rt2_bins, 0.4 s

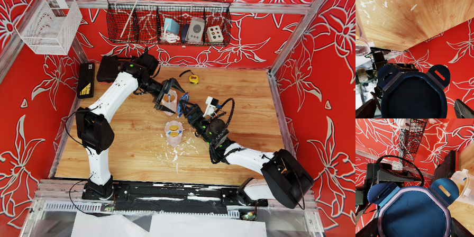R 316 -29 237, 77 64 6, 25 -20 -95, 86. L 337 2 239, -19 -84 -51, 86 -39 32, 92. Camera -112 -10 908, 48 1 -88, 4 -100 1

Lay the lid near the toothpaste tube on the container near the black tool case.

0 128 128 128 128 129 128 51 128 128 128 128 128 128 0
